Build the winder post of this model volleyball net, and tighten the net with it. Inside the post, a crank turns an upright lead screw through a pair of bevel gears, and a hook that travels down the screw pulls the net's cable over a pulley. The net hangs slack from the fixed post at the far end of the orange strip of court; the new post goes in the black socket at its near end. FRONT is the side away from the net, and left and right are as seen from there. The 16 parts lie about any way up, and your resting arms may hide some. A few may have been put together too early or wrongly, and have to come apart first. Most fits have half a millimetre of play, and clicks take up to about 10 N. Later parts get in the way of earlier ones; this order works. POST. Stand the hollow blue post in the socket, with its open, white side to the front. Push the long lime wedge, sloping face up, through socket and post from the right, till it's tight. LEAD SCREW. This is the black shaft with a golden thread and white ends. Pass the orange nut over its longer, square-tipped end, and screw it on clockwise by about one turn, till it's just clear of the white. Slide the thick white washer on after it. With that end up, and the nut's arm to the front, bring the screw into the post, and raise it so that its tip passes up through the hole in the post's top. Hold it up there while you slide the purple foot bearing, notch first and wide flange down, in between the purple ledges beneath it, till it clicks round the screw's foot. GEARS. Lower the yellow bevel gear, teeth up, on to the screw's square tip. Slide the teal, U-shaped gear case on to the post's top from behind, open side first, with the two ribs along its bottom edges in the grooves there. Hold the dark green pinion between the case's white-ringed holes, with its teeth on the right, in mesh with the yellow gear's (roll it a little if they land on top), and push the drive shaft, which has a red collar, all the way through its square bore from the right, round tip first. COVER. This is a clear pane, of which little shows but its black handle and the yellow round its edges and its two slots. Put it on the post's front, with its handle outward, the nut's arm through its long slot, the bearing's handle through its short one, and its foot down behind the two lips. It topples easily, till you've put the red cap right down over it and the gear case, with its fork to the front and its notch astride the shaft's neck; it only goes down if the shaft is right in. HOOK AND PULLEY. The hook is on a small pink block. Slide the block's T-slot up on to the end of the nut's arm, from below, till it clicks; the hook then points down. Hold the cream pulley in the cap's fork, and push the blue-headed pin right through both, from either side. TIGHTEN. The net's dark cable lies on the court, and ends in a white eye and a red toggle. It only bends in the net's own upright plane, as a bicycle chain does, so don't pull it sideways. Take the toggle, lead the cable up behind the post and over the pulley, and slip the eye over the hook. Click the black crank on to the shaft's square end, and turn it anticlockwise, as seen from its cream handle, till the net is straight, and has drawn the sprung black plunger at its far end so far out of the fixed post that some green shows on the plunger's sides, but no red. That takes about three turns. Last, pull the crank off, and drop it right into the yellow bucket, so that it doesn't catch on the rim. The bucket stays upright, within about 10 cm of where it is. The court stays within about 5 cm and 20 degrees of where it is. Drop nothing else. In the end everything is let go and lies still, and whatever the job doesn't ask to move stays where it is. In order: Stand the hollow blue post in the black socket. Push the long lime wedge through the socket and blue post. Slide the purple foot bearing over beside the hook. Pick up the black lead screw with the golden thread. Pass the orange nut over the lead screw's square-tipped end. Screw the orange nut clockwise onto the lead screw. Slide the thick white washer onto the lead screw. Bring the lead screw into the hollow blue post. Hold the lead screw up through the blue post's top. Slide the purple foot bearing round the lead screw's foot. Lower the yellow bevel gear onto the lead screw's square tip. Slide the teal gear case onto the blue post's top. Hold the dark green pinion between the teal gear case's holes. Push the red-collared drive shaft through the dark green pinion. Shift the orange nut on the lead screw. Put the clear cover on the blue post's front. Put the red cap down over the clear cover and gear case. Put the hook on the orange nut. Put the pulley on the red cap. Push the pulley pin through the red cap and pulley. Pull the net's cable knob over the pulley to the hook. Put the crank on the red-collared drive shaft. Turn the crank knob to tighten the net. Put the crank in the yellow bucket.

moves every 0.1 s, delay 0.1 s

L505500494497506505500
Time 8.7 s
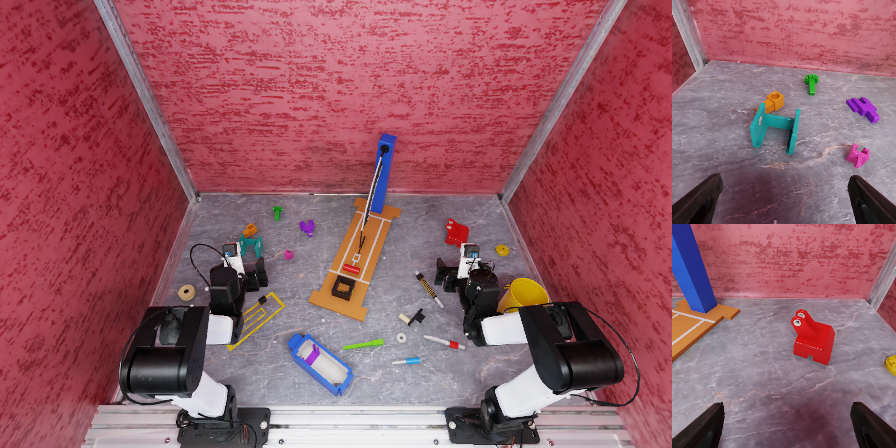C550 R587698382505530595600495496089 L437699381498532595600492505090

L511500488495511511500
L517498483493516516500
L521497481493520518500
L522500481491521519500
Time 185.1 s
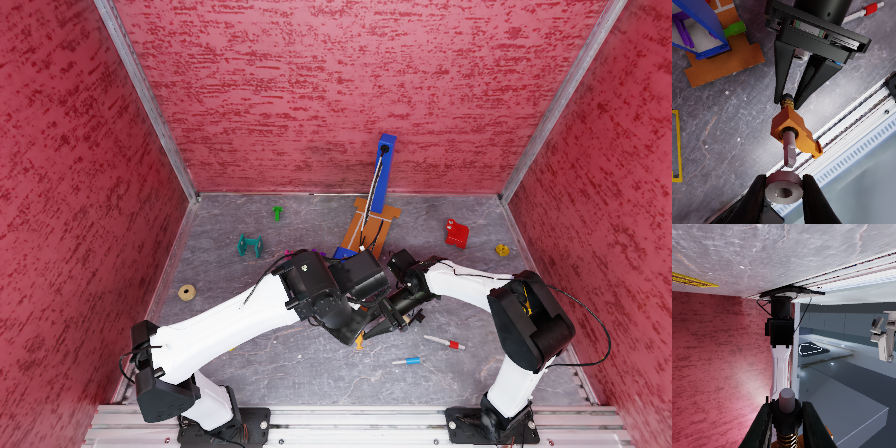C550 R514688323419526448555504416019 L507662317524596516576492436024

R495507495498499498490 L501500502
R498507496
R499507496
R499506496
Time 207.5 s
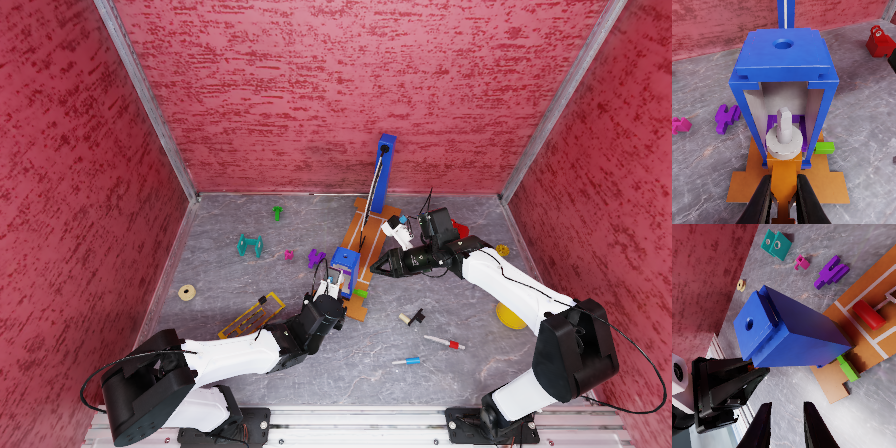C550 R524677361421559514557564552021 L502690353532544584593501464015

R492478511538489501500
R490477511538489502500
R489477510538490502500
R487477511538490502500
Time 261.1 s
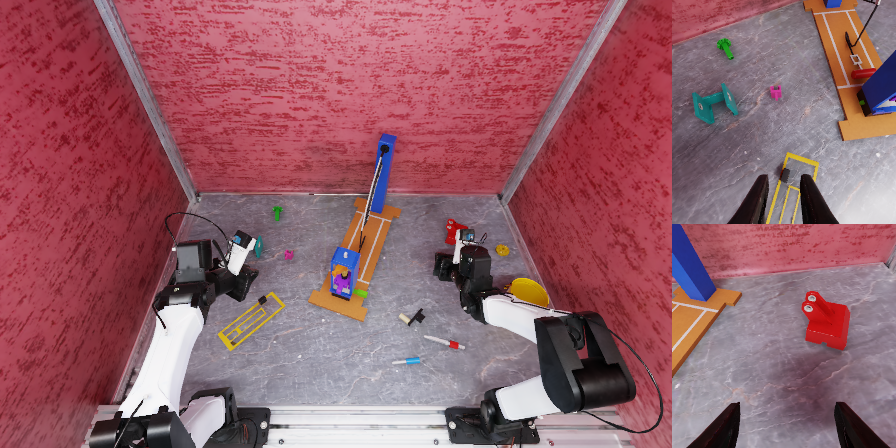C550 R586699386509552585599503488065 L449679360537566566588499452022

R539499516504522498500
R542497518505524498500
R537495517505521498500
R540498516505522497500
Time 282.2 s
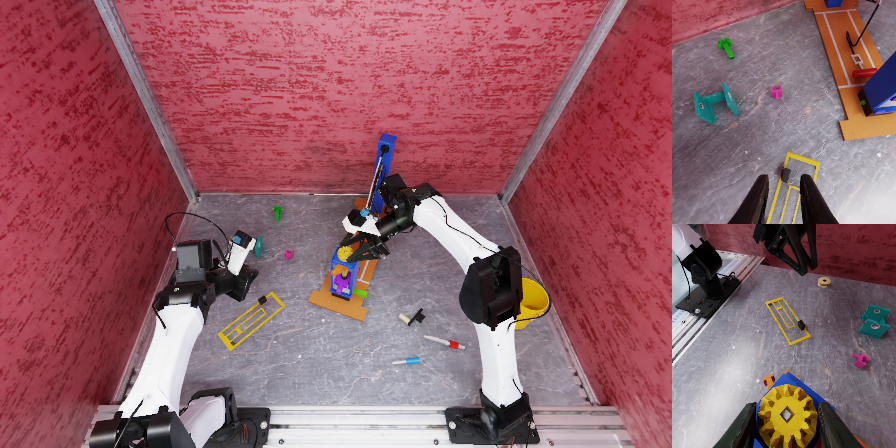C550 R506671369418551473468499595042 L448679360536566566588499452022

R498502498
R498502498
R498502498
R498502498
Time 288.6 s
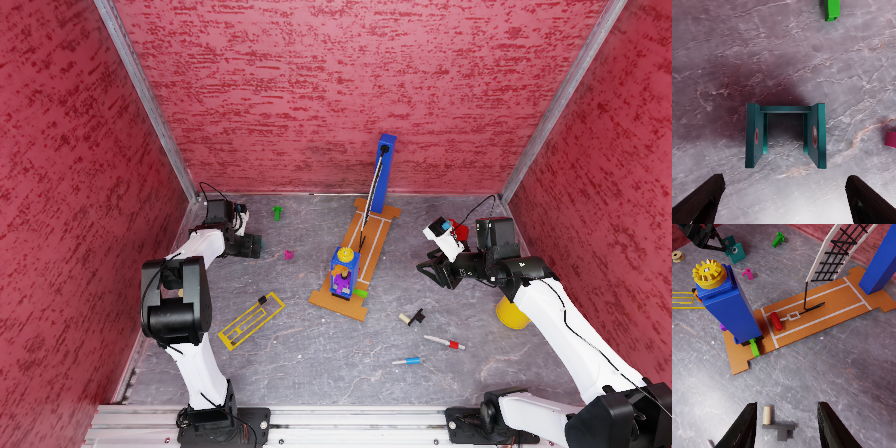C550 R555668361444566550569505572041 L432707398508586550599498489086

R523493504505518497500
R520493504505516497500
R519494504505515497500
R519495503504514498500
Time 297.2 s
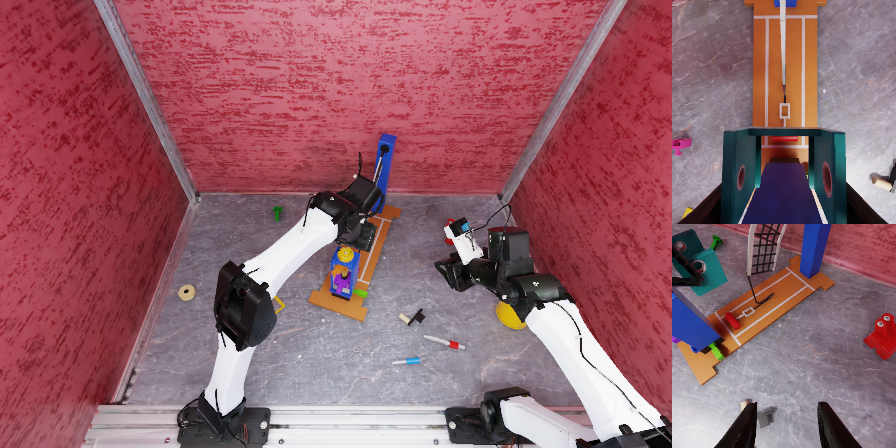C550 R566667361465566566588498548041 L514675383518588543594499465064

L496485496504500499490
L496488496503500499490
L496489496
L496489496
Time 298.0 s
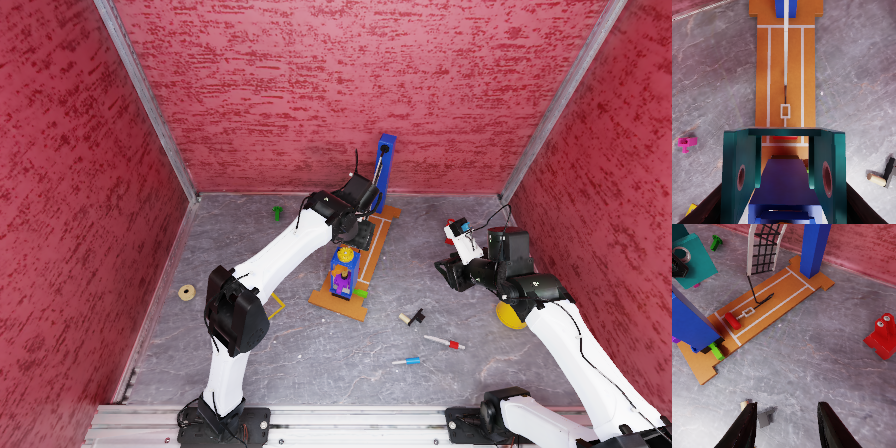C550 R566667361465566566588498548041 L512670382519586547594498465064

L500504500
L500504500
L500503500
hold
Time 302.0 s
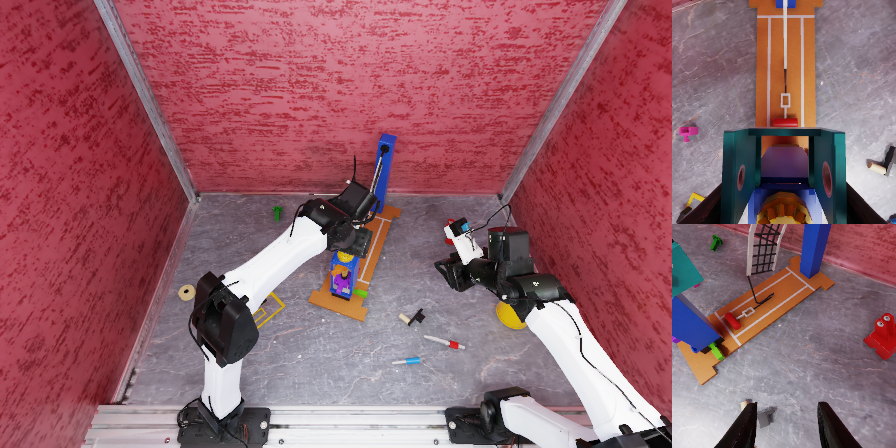C550 R566667361465566566588498548041 L510670376519586546593498464064

L500501498
hold
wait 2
L498502495
L496502490
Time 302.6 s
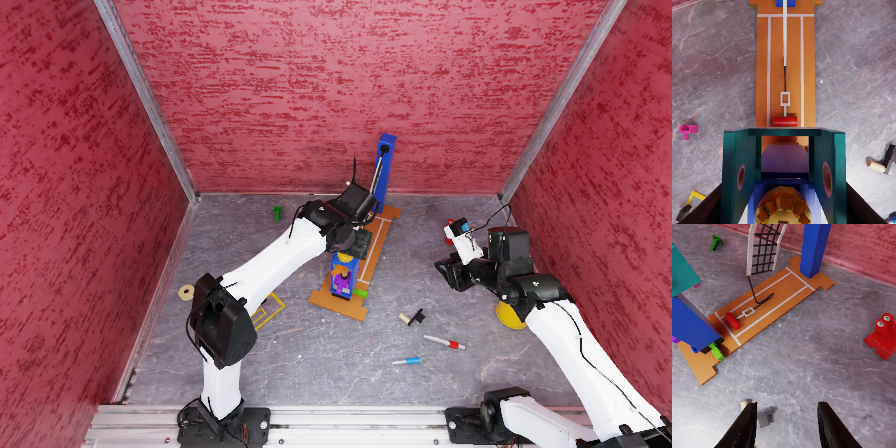C550 R566667361465566566588498548041 L510670375519586547593499464064

L494501486
L494502484
L495502486
L495501488
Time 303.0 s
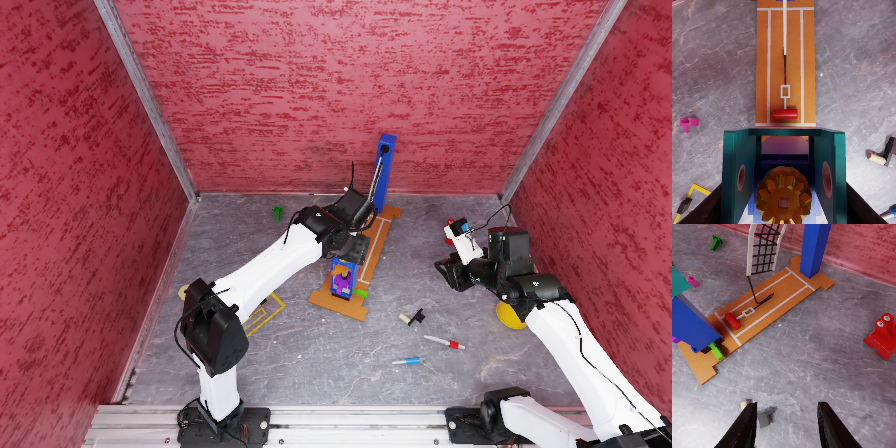C550 R566667361465566566588498548041 L509670371519586547593499464064

L496502490
L497501492
L497501492
L498501494
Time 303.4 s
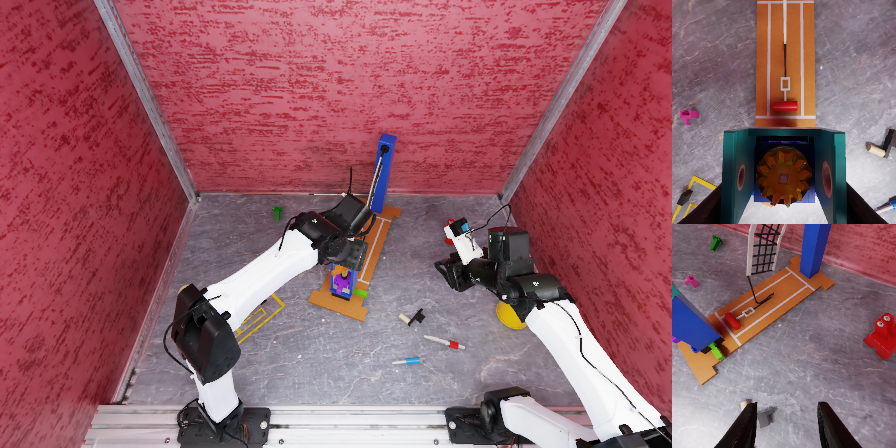C550 R566667361465566566588498548041 L507670368519586547593499464064

L498501494
L498501494
L498501496
L498501496
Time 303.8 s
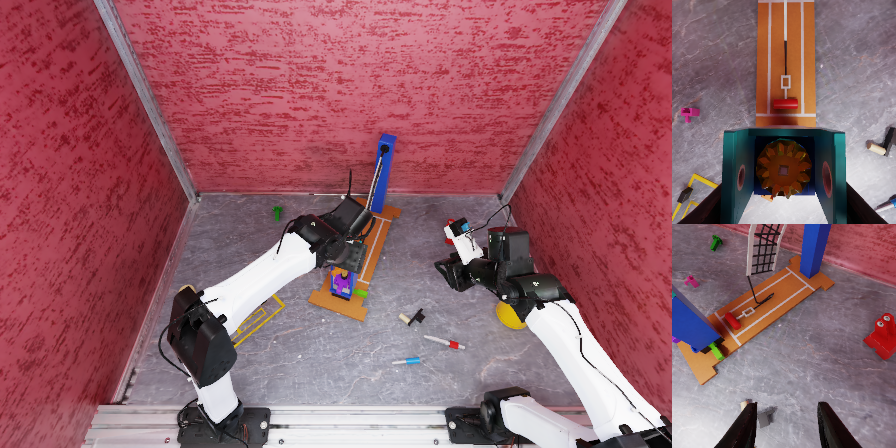C550 R566667361465566566588498548041 L507670366519586548593499464064

L498501496
L498501496
L498501496
L498501496
L498501496
L498501496
L498501496
L498501496
L498501497
L499501497
L499501497
L498501495
L497501494
L497501493
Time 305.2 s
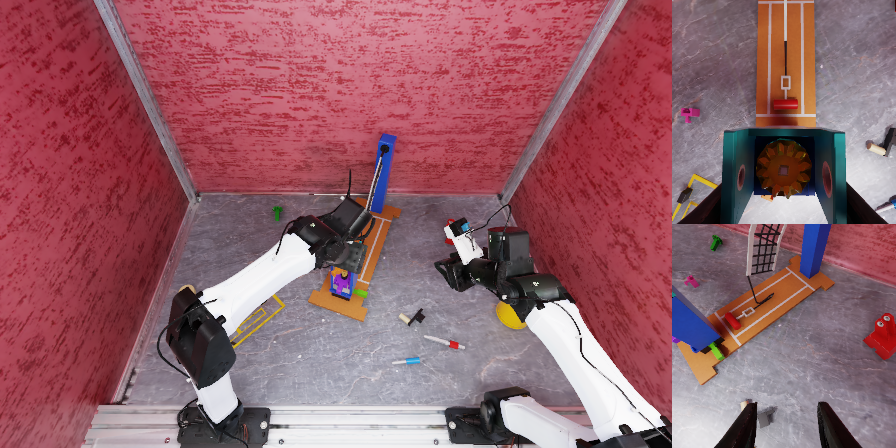C550 R566667361465566566588498548041 L507670366519586548593499464064

L497501492
L496501492
L496501492
L496501492
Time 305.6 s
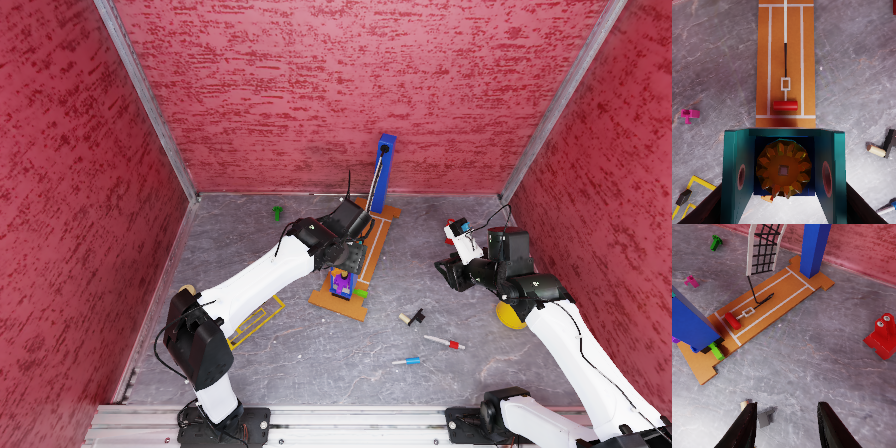C550 R566667361465566566588498548041 L507670366520585549593499464064

L496501492
L496501492
L496501492
L496501492
L496501492
L496501492
L496501492
L496501492
L496501492
L496501492
L496501492
L496501492
L497500497499499501514
L498500502500499500512
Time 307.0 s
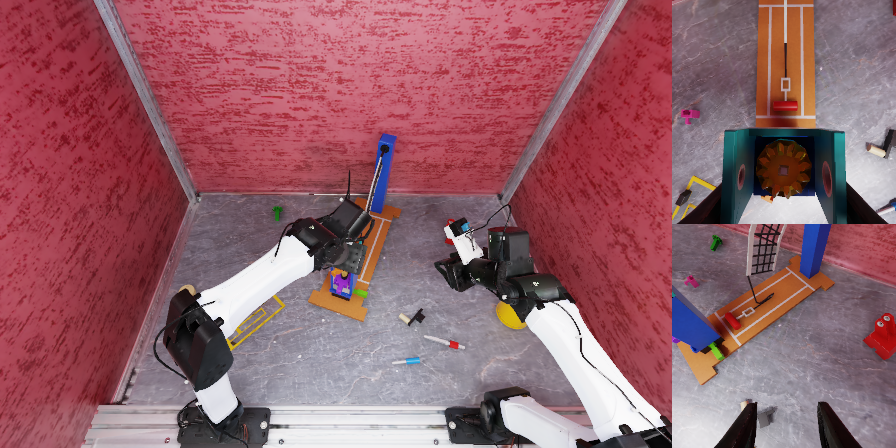C550 R566667361465566566588498548041 L507670366520585549593499464064

L498500502500499500511
L503501507
L505500506
L506497503502502500500
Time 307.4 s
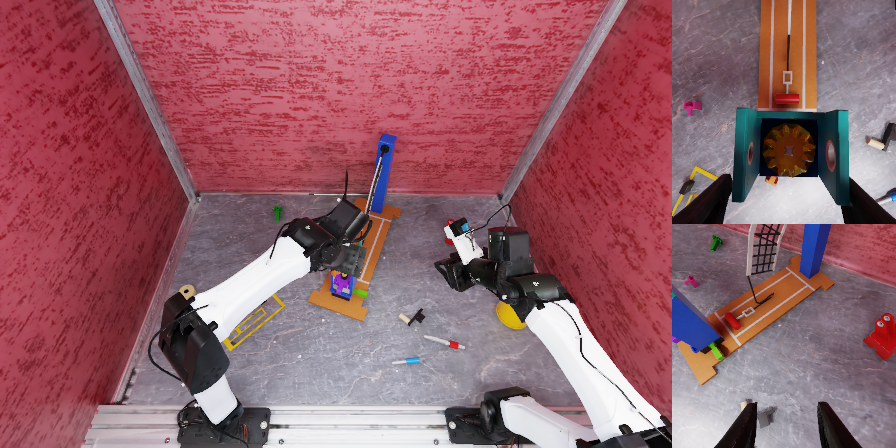C550 R566667361465566566588498548041 L505669364519586547594498466075

L504488499
L503479496503502499500
L502473496503501499500
L502471497504501498500
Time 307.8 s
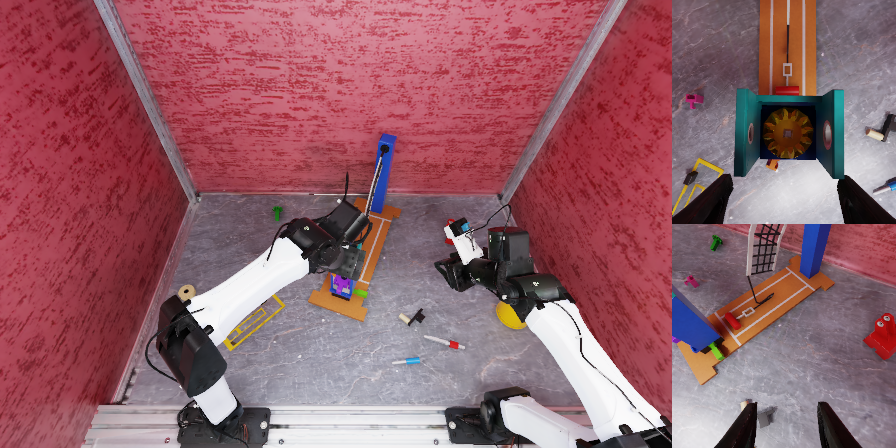C550 R566667361465566566588498548041 L504667360519587546594499465075

L503480502503500499500
L503491505
L505497509
L506499511503500500500
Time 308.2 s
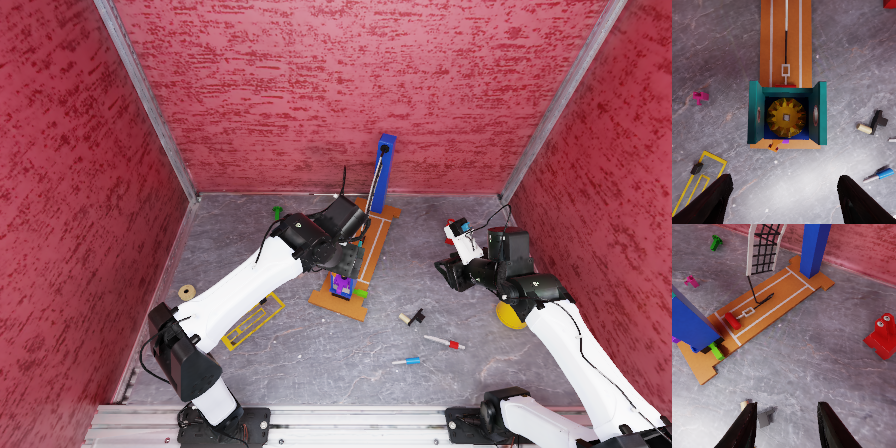C550 R566667361465566566588498548041 L503661357519587546594498465075

L508498512504501500500
L508498513504501499500
L508498513504501499500
L507500512504500500500
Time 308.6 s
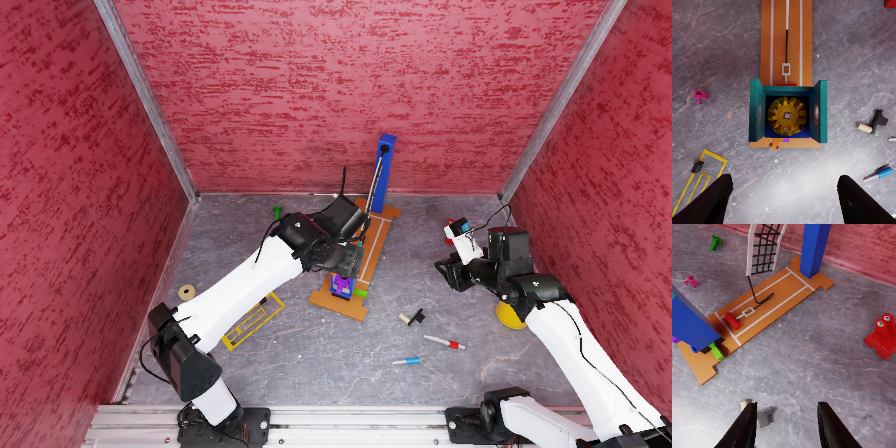C550 R566667361465566566588498548041 L503660358520586546594497465075

L506502509
L503503506
L502502503
hold
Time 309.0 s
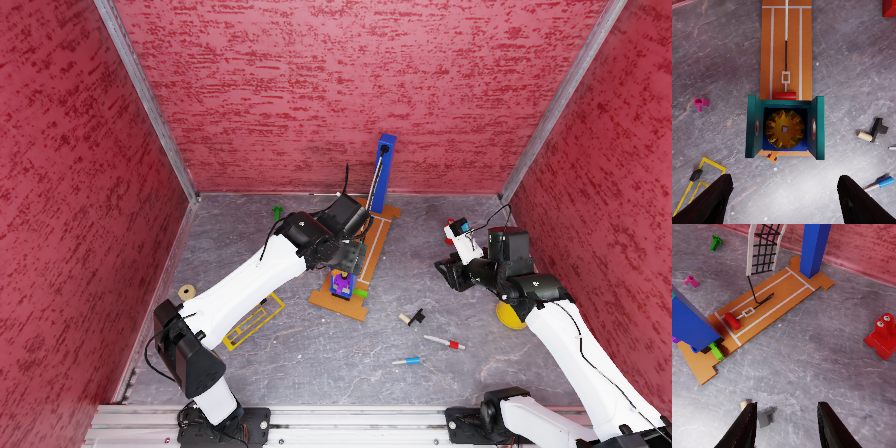C550 R566667361465566566588498548041 L504661360520585549594498465075

hold
hold
hold
R505511492499495499500 L488497508500498500462
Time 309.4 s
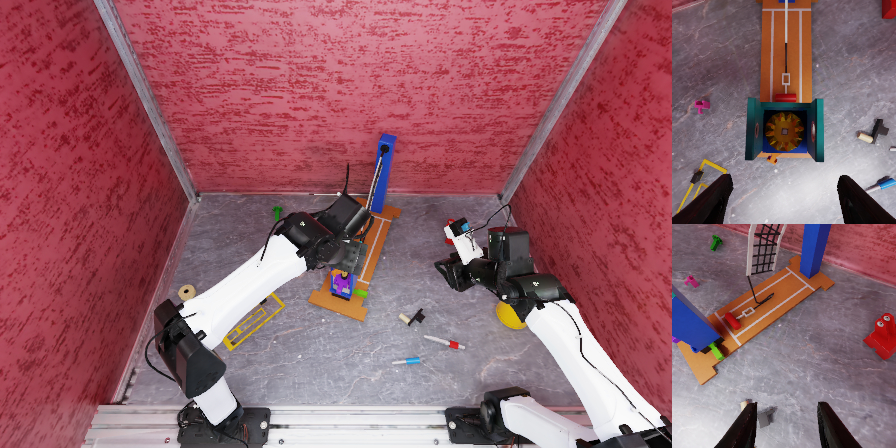C550 R566667361465566566588498548041 L505660360520585549594499465075

R510523484499489498500 L477494516500496500462
R509526481499488498500 L476493517500496500478
R507529478499484498500 L471492521500495500500
R504529476499480498500 L470494520500496500500
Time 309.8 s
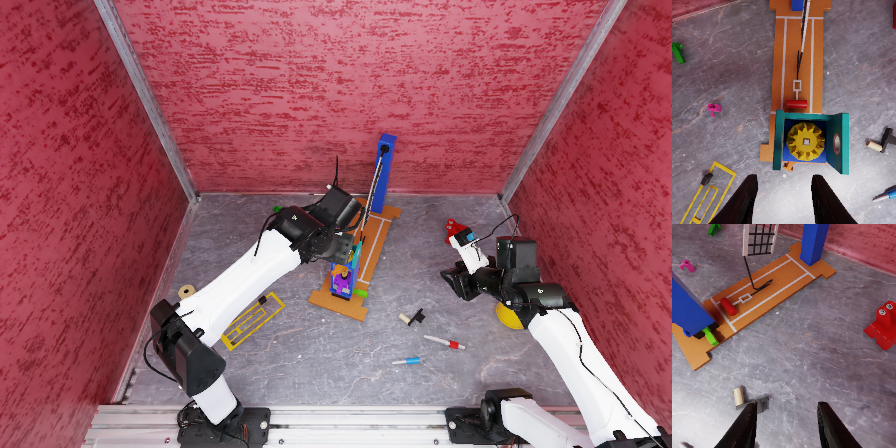C550 R571673357464568564586497552041 L499658365517584552595500469038

R506534473499478498500 L467496522499496500500
R502525478499482499500 L475500515498497500500
R500526476499480499500 L480505517498498499500
R501526474499479500500 L481512520499498499500
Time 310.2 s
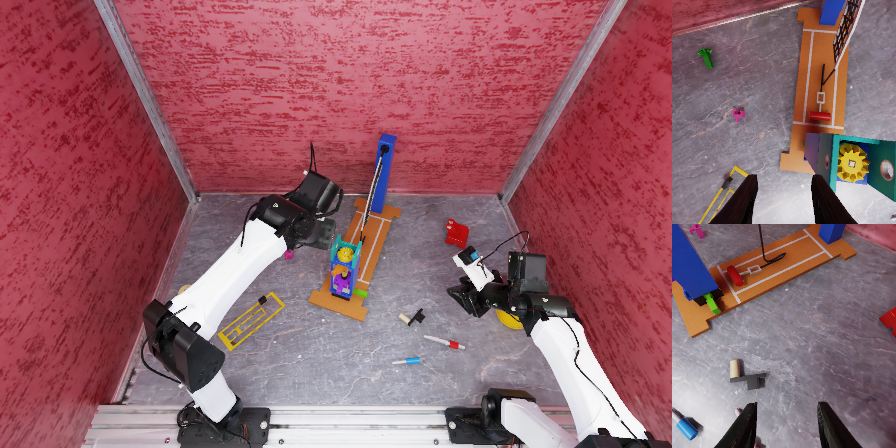C550 R575682351457570557577495564041 L489656373513583554597501475038

R505534470498478500500 L477516527499497498500
R501527475498482500500 L482515522499497498500
R498528474498480501500 L486520522499498498500
R500530472498479501500 L488524523499499498500
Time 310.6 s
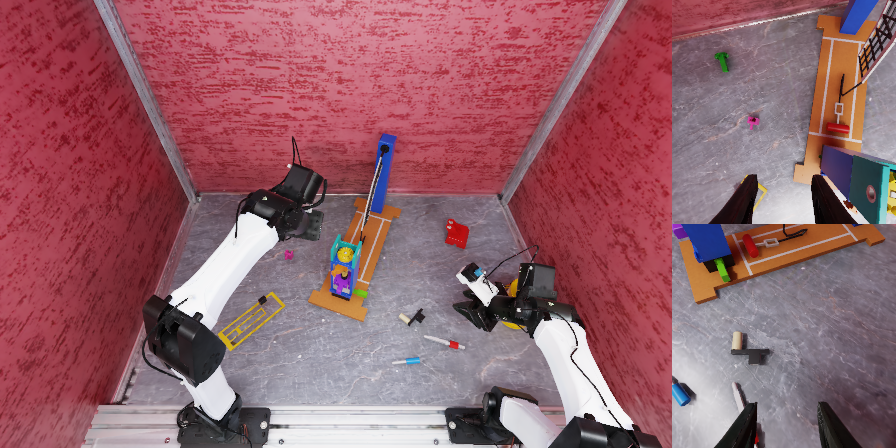C550 R579690346453572551568494573041 L482658381510582556598501481038

R504537468497478501500 L484529528499498499500
R499528472497482502500 L486524523
R497526471498481502500 L488524523499498498500
R499526471498480502500 L488525524500498498500
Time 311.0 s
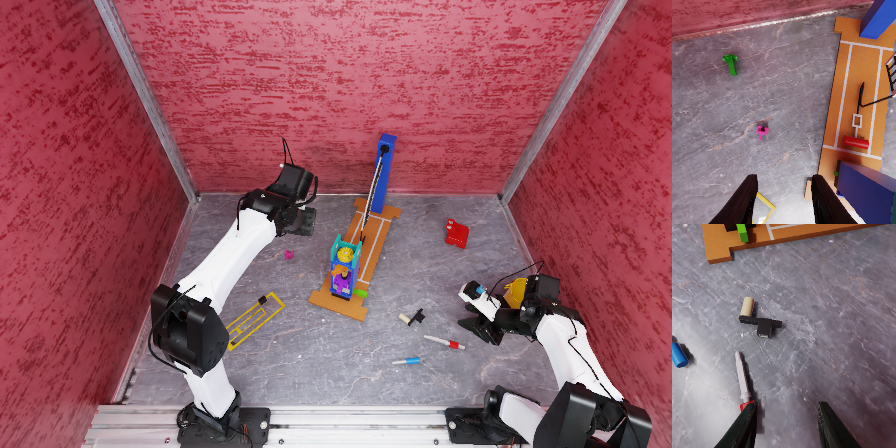C550 R583699340448575542556493582041 L477665388508582557599502484038

R503534466496479503500 L484529529500497497500
R499526471496483504500 L487526522499498498500
R495519474498485504500 L488526523500498498500
R494513477499486503500 L488526524501498498500
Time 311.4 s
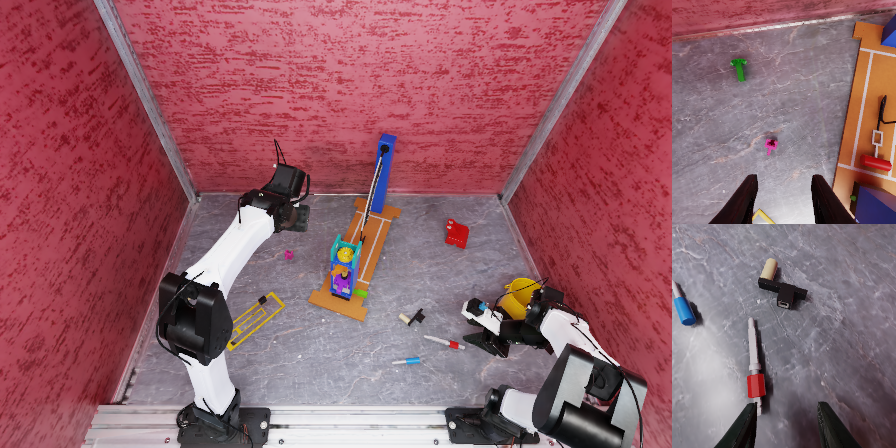C550 R587709334444577533543493590041 L472671396505582557599502488038

R496516476497488504500 L484529530501497498500
R494513478495491505500 L487526522499497498500
R492508481495494505500 L487526522499497498500
R490502485495496505500 L487523524501498497500
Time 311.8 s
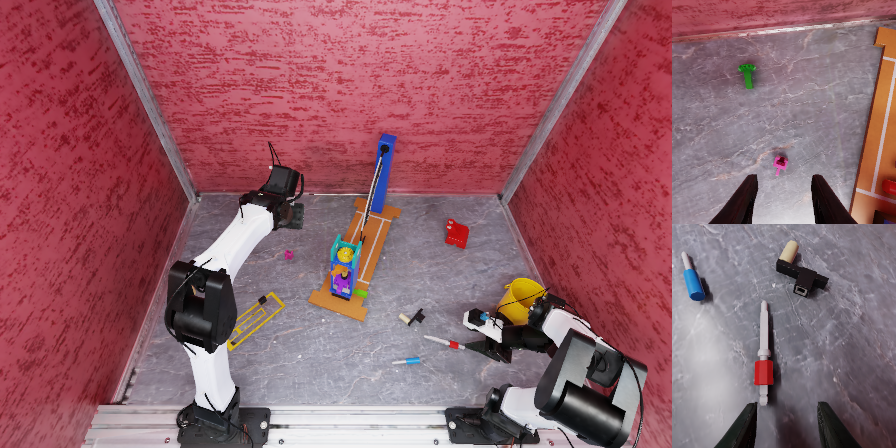C550 R588712331442577529534491594041 L468679404503581558600502492038

R490501486494498505500 L483524531502497497500
R490501486494499505500 L486519524502498497500
R490501486493499506500 L487518525502497497500
R491501487494499505500 L489515528503498497500
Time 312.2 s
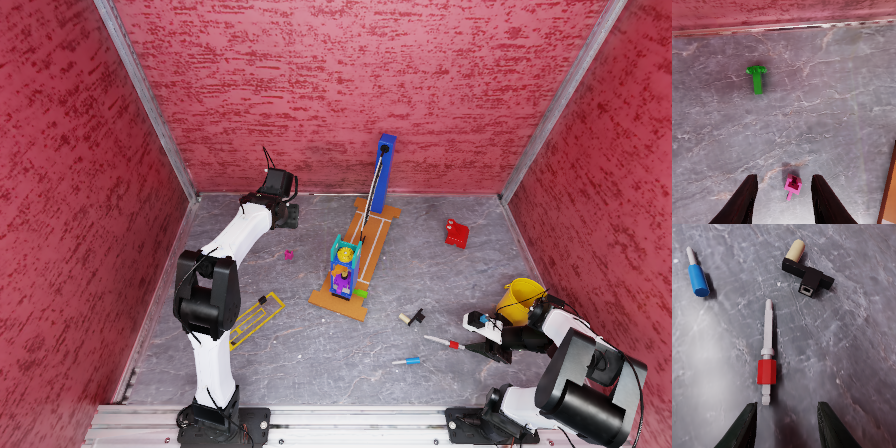C550 R588713330442577528532490594041 L462687411500582558600503496038

R493500491495500504500 L485519534503497497500
R495499494497500503500 L487516526502497497500
R497499497 L486518524502497497500
L486517526503497497500
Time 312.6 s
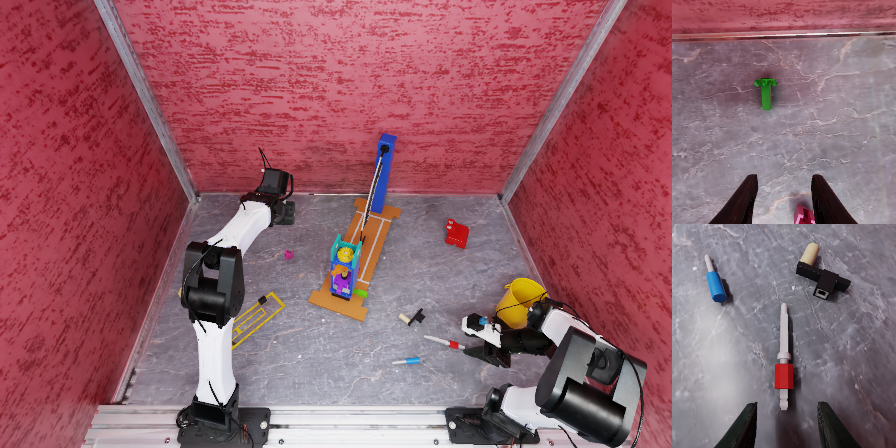C550 R586713327439576523531496595041 L458693419498581559600502500038

L484519534504496497500
L486516526502497497500
L488518523501498497500
L491515520501499497500
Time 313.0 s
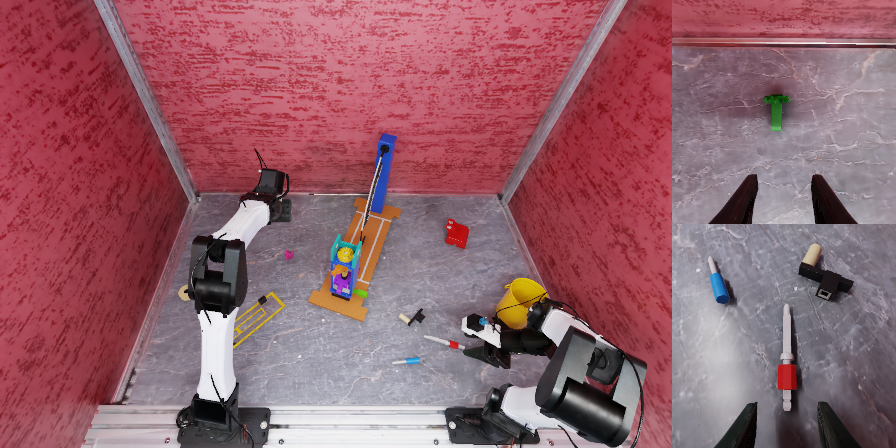C550 R586713327439576523531497595041 L454699427496580560600502504038

L493514522502499497500
L493516519
L493516514
L494512511501500498500
